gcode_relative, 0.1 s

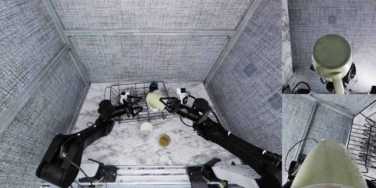R 303 -56 288, 53 85 -7, 31 -26 -91, 81. L 301 68 272, 31 -95 6, 0 6 100, 95. Camera -61 65 795, 64 0 -77, 0 -100 0

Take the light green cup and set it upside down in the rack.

T1 G91 G1 X-0.2 Y-0.2 Z0.6 A0.0 B0.0 C0.0 S39.7
T2 G91 G1 X1.9 Y-4.9 Z4.8 A-1.0 B-2.0 C0.3 S94.8
